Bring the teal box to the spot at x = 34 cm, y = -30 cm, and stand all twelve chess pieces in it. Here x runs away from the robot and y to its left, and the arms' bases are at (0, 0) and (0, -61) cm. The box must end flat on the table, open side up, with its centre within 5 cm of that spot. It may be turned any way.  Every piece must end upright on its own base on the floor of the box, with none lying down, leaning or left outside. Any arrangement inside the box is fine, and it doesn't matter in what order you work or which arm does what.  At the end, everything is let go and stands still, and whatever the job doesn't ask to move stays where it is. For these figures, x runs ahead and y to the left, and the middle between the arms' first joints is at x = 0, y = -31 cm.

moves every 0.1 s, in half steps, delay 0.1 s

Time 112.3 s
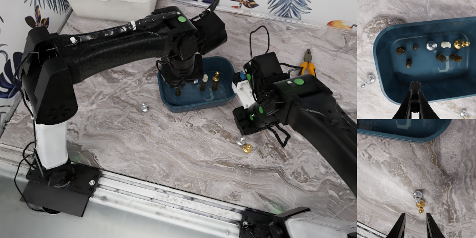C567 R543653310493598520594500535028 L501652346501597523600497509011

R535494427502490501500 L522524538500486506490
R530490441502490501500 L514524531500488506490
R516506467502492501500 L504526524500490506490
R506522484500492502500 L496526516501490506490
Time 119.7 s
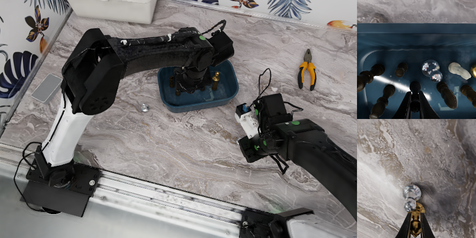C567 R548676303491598520591500541012 L506674353496597522598500518023

R500500500500500500488 L502498500
R500500500500500500488
R500498502 L502496500
R512490491 L502480500
R522482480502502500490 L502464500
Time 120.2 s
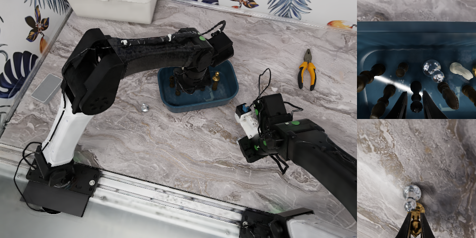C567 R548676303491598520591500541012 L506674353495597522598500518023

R527450475 L504434499
R524424471 L507404502
R515394478498500499490 L495380495501510498500
R505368488498502499490 L478374485500518500500
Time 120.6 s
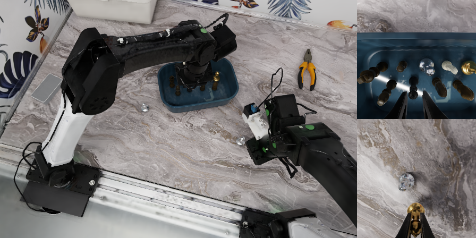C567 R552667300491597522592500539012 L508665355497597523598499518023

R486392512496504499490 L449402470499528502500
R474428527494506500490 L437418464500536500500
R470468528489508499490 L438442466501536498500
R467488541489514499490 L449460470500536494500
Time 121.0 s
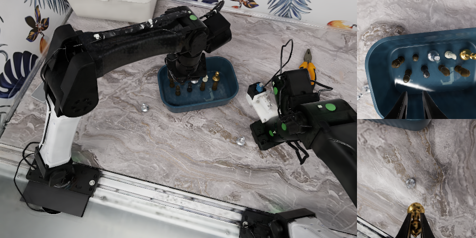C567 R548653306490597522592501540012 L497655350495597522600504504023

R463488557498516499490 L461472475502536491500
R459484572501518498490 L462476473501538489500
R458484579503518497490 L464472474503538487506
R458484585505518497490 L465468476504538484506
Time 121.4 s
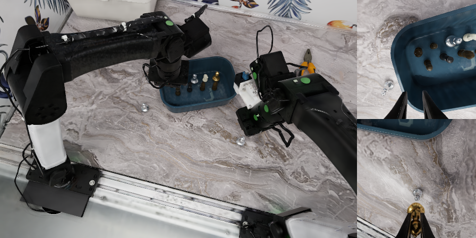C567 R540653316491598517594502535012 L486656344498598521599505486027

R458484585508518498490 L467468475504538484500
R458484585508518498490 L465472476503540487500
R458486585508518498490 L467474475503540487500
R458486585505518497490 L464476474503540489500
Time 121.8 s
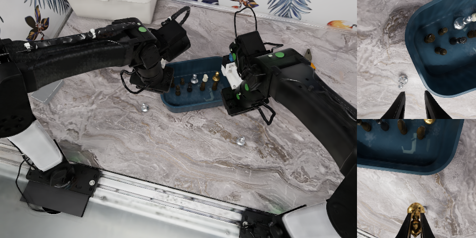C567 R532653330492598519596502529012 L477655340502598520595504470029

R459494581505518497490 L462480473503542489500
R460502576503516497490 L462482471503542489500
R467508566503516495490 L464486474503540489500
R480504544503514495490 L483484484503530489500
